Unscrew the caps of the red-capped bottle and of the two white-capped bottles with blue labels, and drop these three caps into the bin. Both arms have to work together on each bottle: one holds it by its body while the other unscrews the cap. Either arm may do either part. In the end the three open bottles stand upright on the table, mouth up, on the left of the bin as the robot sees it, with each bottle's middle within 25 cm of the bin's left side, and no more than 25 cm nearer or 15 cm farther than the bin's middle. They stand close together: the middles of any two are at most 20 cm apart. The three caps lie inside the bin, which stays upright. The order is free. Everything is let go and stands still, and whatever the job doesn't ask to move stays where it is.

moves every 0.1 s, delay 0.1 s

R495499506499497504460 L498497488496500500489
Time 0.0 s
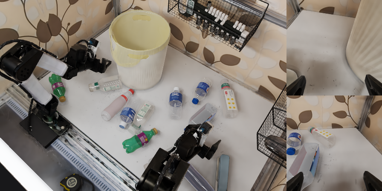C555 R569737372572524565567498426093 L452744478554548569582488444093

R491499512498494508460 L495494476493501500489
R485495517497492512476 L495486464490502499493
R482492521497490515500 L495483458488502498500
R480497518495490517500 L495489456485502499500
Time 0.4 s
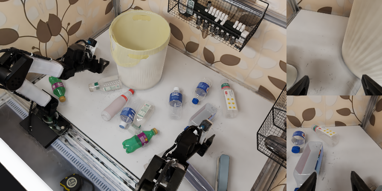C555 R566734376567529569571502430050 L451737470557549566580484443082

R478502513493491518500 L497490458483501499500
R475505509492491518500 L499485462483501499500
R474501508492491518500 L502476464484501498500
R480500505494493514500 L501480474488500498500
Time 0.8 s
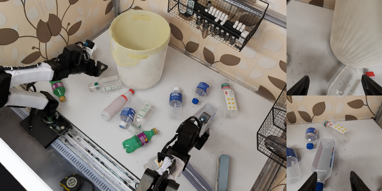C555 R560733379555542572576509436050 L452731458561555557577474442082

R480496504494493514500 L502479475488500498500
R477495503494493515500 L503478475488500499500
R474489504495492516500 L506467473488500497500
R479488504497494512500 L504469481492499496500
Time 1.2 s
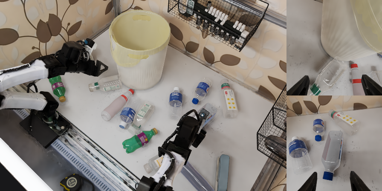C555 R554731381544553572579515441050 L455724450564560549575466443082

R478489501496494513500 L504470483491498497500
R475489499495493514500 L505472482490498498500
R472484500495492516500 L511464479489500498500
R477484500497494512500 L508471485492499498500
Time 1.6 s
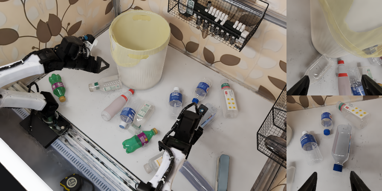C555 R548728381533561572580522444050 L458714443567561542572459444082

R476485498496494513500 L509474487491498499500
R473486496494494514500 L512476485490498500500
R471481497494493515500 L518467483490499499500
R476483498496494512500 L514472488493499498500
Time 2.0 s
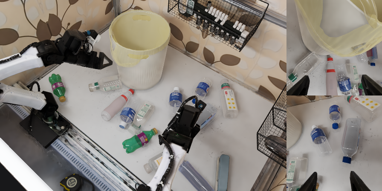C555 R542723381521567571580529448050 L464705438569564535571453447082

R476486496495494513500 L515475489492498499500
R473489494493494515500 L519477489491498501500
R470483494493492516500 L527472486490499501500
R475484496495494513500 L519477490493498500500
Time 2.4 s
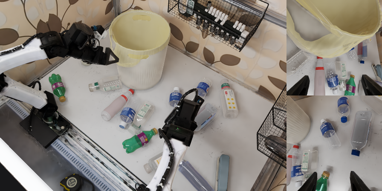C555 R536719381509572568579536451050 L473698434569566529570449449082

R474485494495494514500 L518480490493498500500
R472486493494494515500 L522483489493498501500
R469482493493493516500 L531479487492498501500
R475483495495494513500 L524483490494498501500
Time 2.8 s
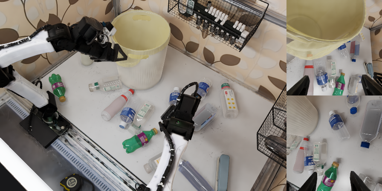C555 R529714380497576565577543453050 L482692430569568523569446452082

R474484494495494513500 L523486490494497501500
R473484493494493515500 L525488489493497502500
R469480493493492516500 L534487487492497502500
R475482495495494513500 L525491491494497501500
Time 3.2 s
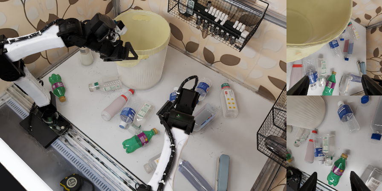C555 R523709379484578561574550455050 L492688426569570518570443456082

R473482493494494514500 L524496490494497502500
R472483492493493515500 L526498488494496503500
R469478493493492517500 L536496486493497502500
R474482493495494514500 L527499490494497502500
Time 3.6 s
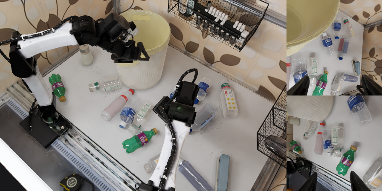C555 R517704379472578556571556457050 L503687422568572514571442460082

R473482492494494514500 L524506490494496504500
R472481492493493515500 L525509488493497504500
R469477494493492516500 L534511484492497504500
R475482494494494514500 L525512488494497504500
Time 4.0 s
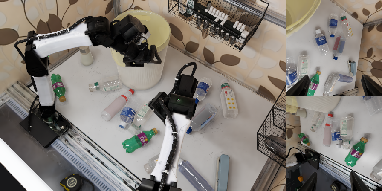C555 R511698379460577550566562458050 L513689418565575511573442465082

R474482492494494514500 L521518488493497506500
R473481491493494515500 L518522487492498507500
R470477493493492516500 L524526485491498507500
R476481493494494513500 L518523486493499506500
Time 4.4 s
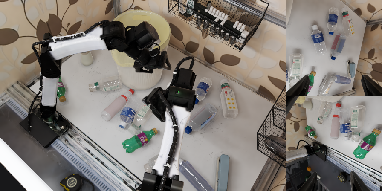C555 R504694378449574544561567459050 L521696415561579508577444470082

R479484493494495512500 L514529486492499508500
R481485492494496511500 L511530486492499508500
R480484493495495512500 L514534485491498509500
R484486494496496510500 L510529487493499508500
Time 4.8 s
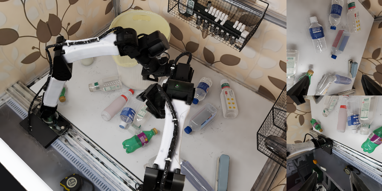C555 R500690378441571539557571458050 L526706412555584503581448474082

R488490494488507513500 L508532487493499509500
R491492495479518516500 L506533488492498510500
R493493495472526519500 L507538487492498511500
R494494496477522516500 L505532489493498509500
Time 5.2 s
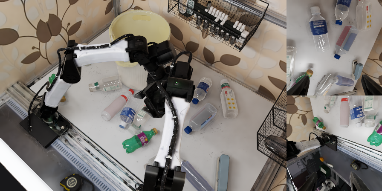C555 R498689377438569537543569442050 L530716410547588499586453479082

R494494496475524517500 L501535489493498511500
R494495497474525518500 L500532490493498510500
R495495496474525518500 L500531491493497510500
R495495497477522516500 L499531491493498510500
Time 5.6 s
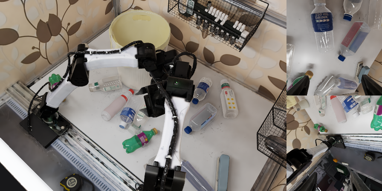C555 R498689377437569536517558420050 L532727408540592494590460482082

R495495497481517513500 L498523492494498508500
R495495497481517513500 L497518494495498507500
R495495497482517513500 L496514495496498506500
R495495496482517513500 L497514496496498505500
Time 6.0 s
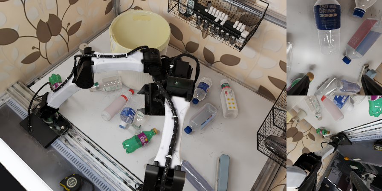C555 R498689378437569536499545411050 L532733406535593491592464485082

R495495496484515512500 L497514496496498505500
R495495496485514511500 L496515497497498506500
R496496496486513510500 L497516497497498506500
R496496496486513510500 L497516498497498506500
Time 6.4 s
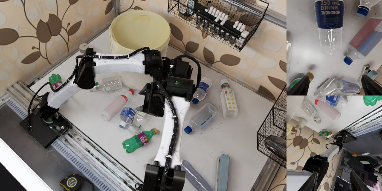C555 R498689378437569536480530407050 L532736406532594490593466487082

R496496496488510509500 L496513498497498505500
R496496496492507507500 L496508498497499504500
R496495496495504505500 L496505498498499504500
R496496496496502504500 L496506498498499504500
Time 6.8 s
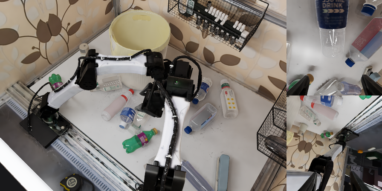C555 R498689378437569536470521407050 L532738405531594489594468488082

R496496496498501503500 L496506498498499504500
R496496496498500503500 L495506498498499504500
R496496496 L495505498499499503500
R497496496 L496503498
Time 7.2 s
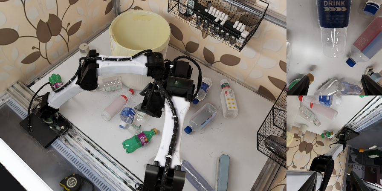C555 R498688377436568536469519407050 L532739405529595488594469488082

R498497498 L498501500
R499498499
hold
hold
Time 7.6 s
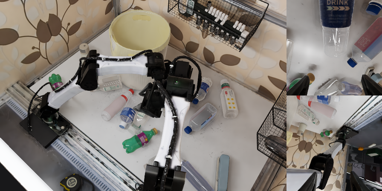C555 R497687376435567535469518407050 L531739405529595488595470489082

hold
hold
L504511504
L510522508
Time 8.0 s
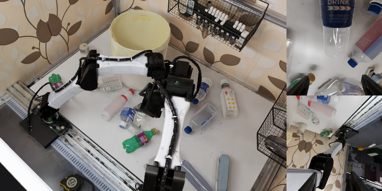C555 R497687376435567535469518407050 L531739405528595488595471489082

L516533512
L521543516
L518531515
L519522515501501496500
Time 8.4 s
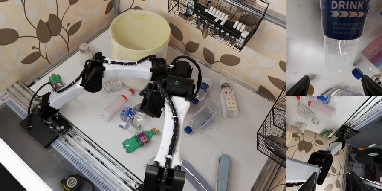C555 R497687377435567535469518407050 L533753407524596488596475491082

L520514513501502494500
L522513513501502494500
L520517513501502495500
L515517512501502497500
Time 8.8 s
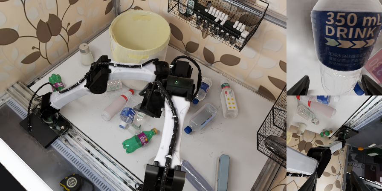C555 R497687377435567535469518407050 L537758410526596488596473491082

L511512510501502497500
L510504507501502496500
L509498505501502496500
L508497504501502496500
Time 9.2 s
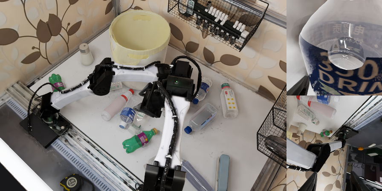C555 R497687377435567535469518407050 L538762411525596488596473491082

L507498504501502497500
L507498504501502497460
L507498504501502497460
L505499504501501497460
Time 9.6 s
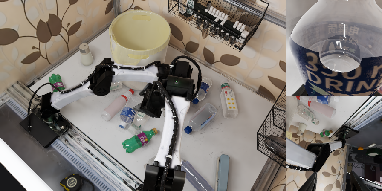C555 R497687377435567535469518407050 L539762412527596488595472490059

L503500503500501498460
L502500502500500499460
L500500501500500500460
L495486500
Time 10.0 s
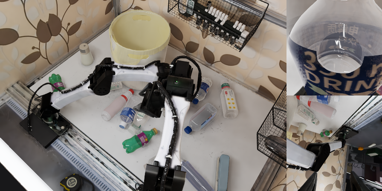C555 R497687377435567535469518407050 L540762413528595488595470489059

L490472500
L490472500
L489457501
L489443501
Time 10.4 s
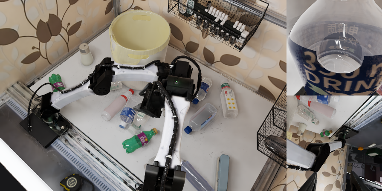C555 R497687377435567535469518407050 L538761413525596488596473489059

L490433501500500497490
L491431497505506494490
L490437493510512494490
L485445490514517494490
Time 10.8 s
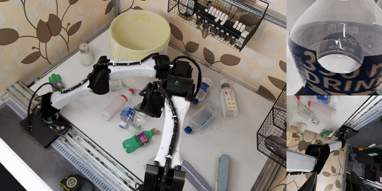C555 R497687377435567535469518407050 L538747413529595489594470485059

L485450491517519494490
L483450490518521494490
L487446494519522491490
L484445499520522490490
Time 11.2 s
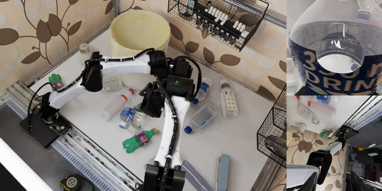C555 R497687377435567535469518407050 L533737410529595495588471463059

L482446503520522490490
L480445506521522490490
L480445507521523489490
L474450511521522490490
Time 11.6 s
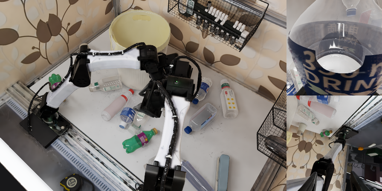C555 R497687377435567535469518407050 L526726411534594503576474440059

L471453515520521491490
L477461513517516492490
L476467515516515492490
L471474518517514493490
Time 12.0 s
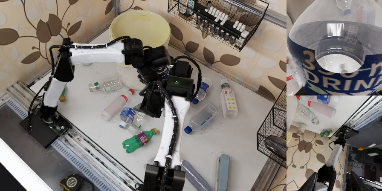C555 R497687377435567535469518407050 L517718413539592508561481423059

L467478520517512494490
L465476519518512493490
L465476515520512492490
L469480511519510492490
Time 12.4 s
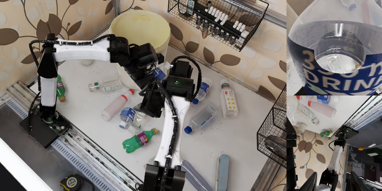C555 R497687377435567535469518407050 L503717417540590515550492414059

L468481510520509492490
L468482509521509491490
L469483508519508492490
L467482506521509491490
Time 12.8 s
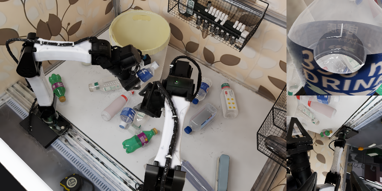C555 R497687377435567535469518407050 L490717420543587525541505409059

L467482505522509490490
L472485504520507491490
R498500510 L472486504521508490490
R496500519 L473487504523509490490
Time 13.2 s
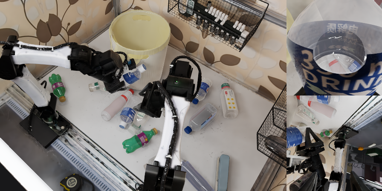C555 R497687377435567535469518407050 L479716420550580534532519407059

R494500533 L471492502524511491490
R493500539499501500500 L477490502524511491490
R495500534 L488488503520508491490
R496500529 L493489502518506492490
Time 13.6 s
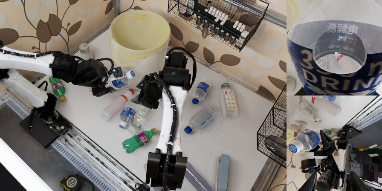C555 R494688388434568533472519406050 L469719419558571541519537409059

R496500523 L496489501516505492490
R496499522 L496490500514505493490
R496500519 L496489501512504493490
R498501515 L498488502509502493490
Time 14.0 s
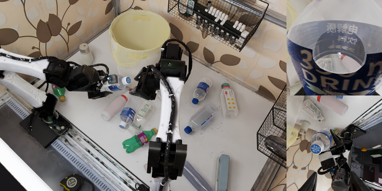C555 R493688395434568534472519406050 L467719418562565545512548413059

R499501512 L498489502507502493490
R499500510 L499489501506501493490
R498500510 L499490500506501493490
R498501510 L499490500506501493490
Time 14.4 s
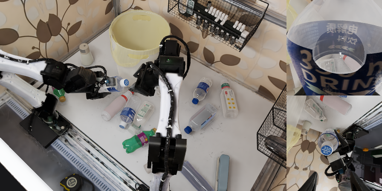C555 R492688398435568534471519406050 L466719418564562546509553416059

R498501511 L498491501506501493490
R499501510 L498490501505501493490
R499501507 L500490501504500493490
R500501503 L501489501503499493490
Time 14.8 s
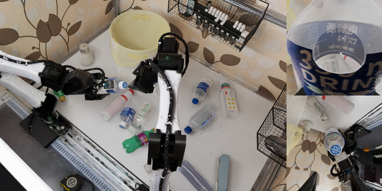C555 R492688401435568534471519406050 L465720417565560546507556418059

L502490502502498493490
L501490502501498493490
L501490502501498494490
L501491501500498495490
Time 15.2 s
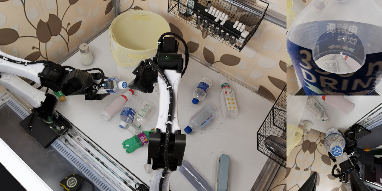C555 R492688401435568534470518406050 L465719418567557548509557419059

L501494500500499496490
L501496500
L500498500
hold
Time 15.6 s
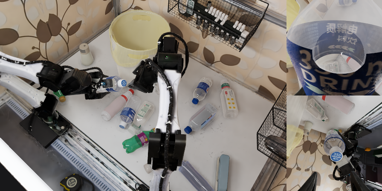C555 R492688401435568534469518406050 L466717418568555548511558419059

hold
L500502500
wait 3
R492507503504497498500
R484513505507495496500
R479517506509492495500
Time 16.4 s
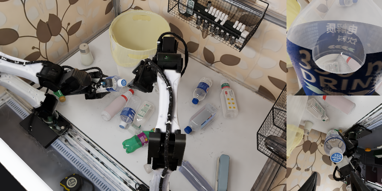C555 R489690402435568534472519406050 L466717418568555548511557419059

R480514505511491494500
R483507507512493495500
R484508508511495496500
R487507506509497498500
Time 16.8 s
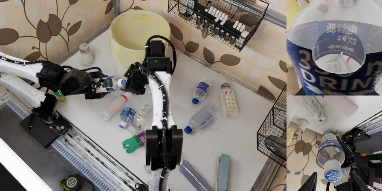C555 R482697404435569532480525405050 L466717418568555548512557419059

R490505505507499499500
R496499503506500499500
R499494501505501500500
R501493499504501500500
